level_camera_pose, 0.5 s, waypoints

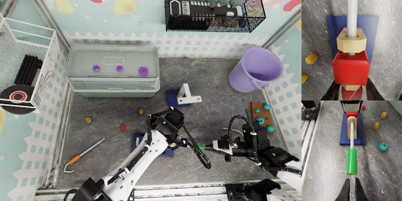R 296 660 70, -81 57 9, 10 0 99, 7. L 66 663 91, 1 100 1, -9 1 -100, 37. Camera 750, 6 91 40, 100 -7 0
R574665268419557509510500599007 L516666273501600501491501400037

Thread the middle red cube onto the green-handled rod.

R571666268419558509510500599006 L517656275501600501491501400038
